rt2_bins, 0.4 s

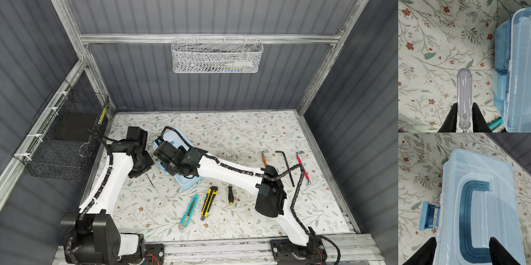R 330 168 159, 64 23 -73, 59 -76 28, 60. L 286 295 150, 27 4 -96, 54 -83 12, 16. Camera -120 84 879, 63 -3 -77, -4 -100 1

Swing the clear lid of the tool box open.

0 128 128 128 128 128 128 84 127 128 127 128 129 128 255
